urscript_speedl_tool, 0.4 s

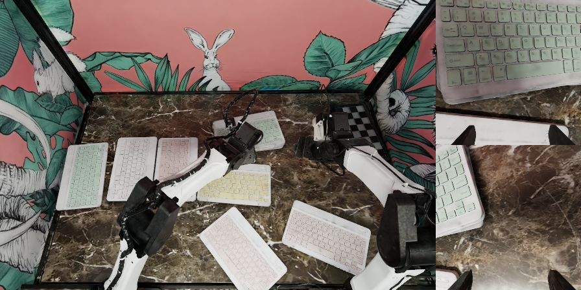R 281 789 404, -19 88 44, 96 26 -11, 66. L 60 795 395, 17 86 47, 96 -25 10, 66. Camera 865, -1 88 48, 100 2 0

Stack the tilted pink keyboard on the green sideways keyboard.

speedl(in_tool([-0.082, 0.063, -0.046, -0.02, -0.02, 0.12]), a=5) # right
rq_move(71) # right
speedl(in_tool([-0.077, 0.050, -0.016, -0.06, -0.03, 0.12]), a=5) # left
rq_move(71) # left
